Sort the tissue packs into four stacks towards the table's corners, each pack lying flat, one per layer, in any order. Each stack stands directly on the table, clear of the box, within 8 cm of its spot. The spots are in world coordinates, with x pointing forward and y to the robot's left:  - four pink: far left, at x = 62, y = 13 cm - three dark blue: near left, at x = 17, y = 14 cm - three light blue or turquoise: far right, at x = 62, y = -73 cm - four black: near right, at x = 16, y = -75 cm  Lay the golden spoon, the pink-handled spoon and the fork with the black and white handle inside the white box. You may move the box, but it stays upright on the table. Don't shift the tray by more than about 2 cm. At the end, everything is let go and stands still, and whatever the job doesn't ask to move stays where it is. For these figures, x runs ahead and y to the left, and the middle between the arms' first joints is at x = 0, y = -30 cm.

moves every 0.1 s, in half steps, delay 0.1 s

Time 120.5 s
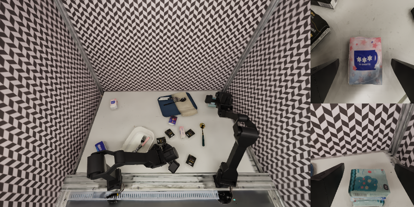C551 R617690421521535591598500478079 L516713310530588537573504432080

L505514506
L505510503
L503508502
L503508502
L503506502500500500460
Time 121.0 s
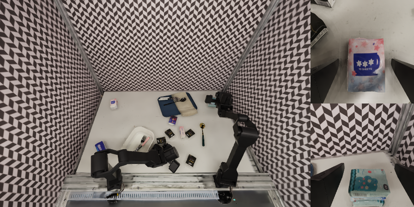C551 R617690421521535591598500478079 L517716312530588537573504432080

L500502500500500500460
L500500500500500500474
hold
hold
hold
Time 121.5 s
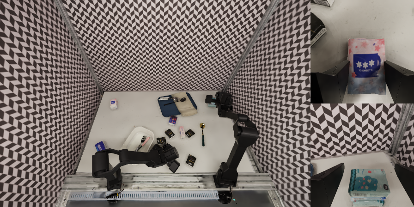C551 R617690421521535591598500478079 L517716312530588537573504432042

hold
L500488500
L500476500
L500472500
L500470500
L500468500
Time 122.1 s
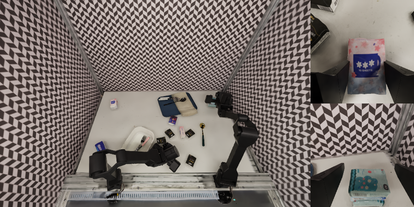C551 R617690421521535591598500478079 L517712312530588537573504432042

L500480500
L500492500
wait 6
L500500500500500500507
L503498507500498500500
L504494525500494500500
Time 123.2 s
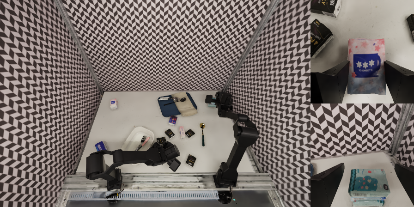C551 R617690421521535591598500478079 L517709312530588537573504432042

L507488552500490500500
L506484578500484500500
L502478604497480500500
L492476629497476500500
L477472650500472500500
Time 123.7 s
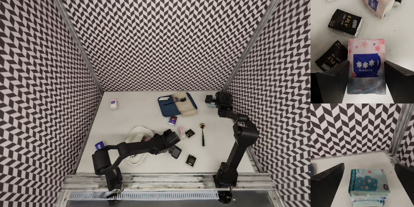C551 R617690421521535591598500478079 L518705330525588540581503442042

L455474667500468500500
L431474681500466500500
L406476688500466500500
L377478687500466500500
L350482678500464500500
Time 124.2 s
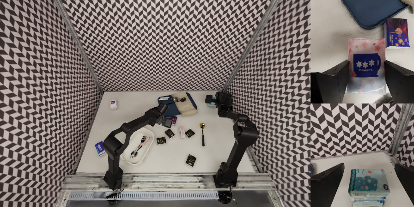C551 R617690421521535591598500478079 L502699373513589544594503467042

L326486663500464500500
L305488644500466500500
L292490620502466501500
L289494593502468501500
L297496569502472501500
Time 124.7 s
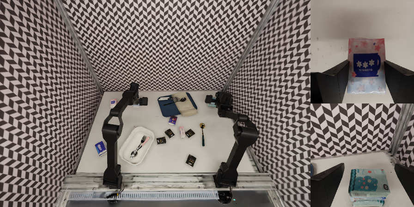C551 R617690421521535591598500478079 L455697410498588547600503498042

L310500547500474500500
L331500527500478500500
L363502513500482500500
L399502504502488501500
L442500503502494501500
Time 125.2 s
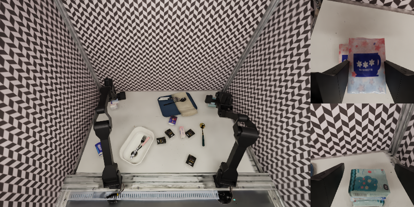C551 R617690421521535591598500478079 L413697418488588545598504518043

L479500502
hold
hold
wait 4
L501512498
L501524498
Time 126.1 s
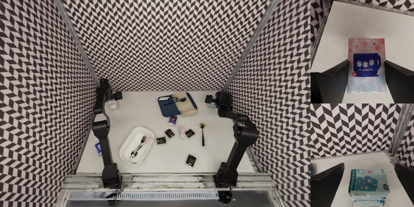C551 R617690421521535591598500478079 L408697419487588546598504520043

L498526499
L500520500
L499512502
L500510500
L500504500500498500527
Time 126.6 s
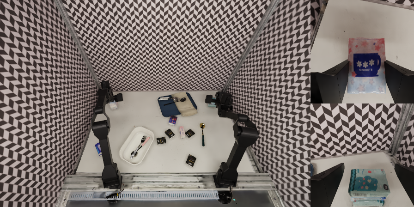C551 R617690421521535591598500478079 L408702418488588546598504520043

L500502500500500500527
L497500500500500500516
hold
hold
hold
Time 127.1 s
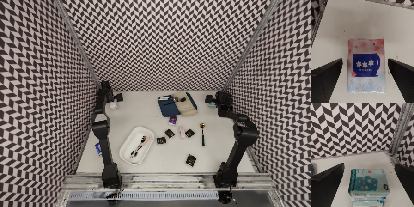C551 R617690421521535591598500478079 L408702418488588546598504520070

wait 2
L503490500
L501476498
L500470500
L500468500
L500468500501500498516
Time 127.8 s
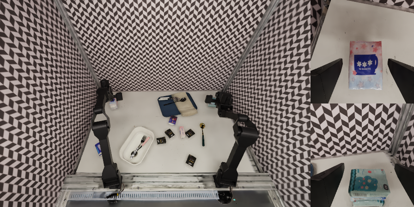C551 R617690421521535591598500478079 L408699418488588545598504520070

L500470500501500498516
L500468500500500500508
L500472500
L500484500
L498496499
